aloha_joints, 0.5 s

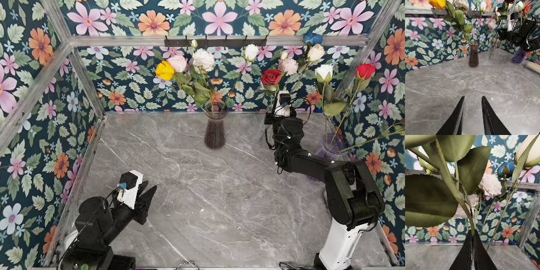R joints 15 107 63 55 17 -8, 544 -212 282, 98 -4 17, -6 -99 9, 4. L joints -7 17 34 -32 22 6, 199 218 260, 84 -48 -26, -50 -87 0, 29. Camera -119 61 886, 63 0 -77, 0 -100 0
[-0.116, 0.297, 0.585, -0.560, 0.385, 0.097, 0.31, 0.265, 1.875, 1.105, 0.959, 0.299, -0.135, 0.04]

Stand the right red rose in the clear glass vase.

[-0.116, 0.297, 0.585, -0.560, 0.385, 0.097, 0.31, 0.262, 1.939, 1.080, 1.093, 0.287, -0.141, 0.00]
